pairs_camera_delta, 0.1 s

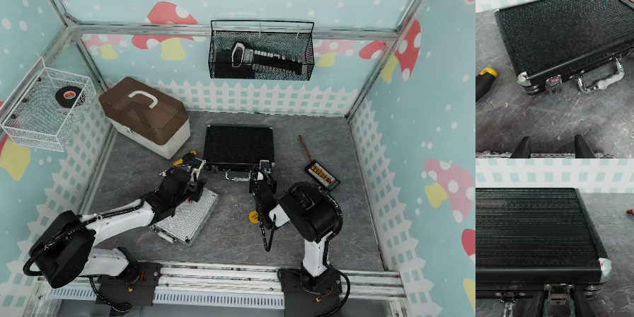R 100 55 1014, 3 -65 76, 100 4 -1, 25. L -140 78 936, 37 -29 88, 88 41 -24, 34. Camera 945, 2 -53 -85

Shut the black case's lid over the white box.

R: position x=+9 y=+1 z=-2 rotation rx=+2.2 ry=+1.2 rz=+2.9 grip=-25 | L: rotation rx=+0.1 ry=+0.1 rz=+0.0
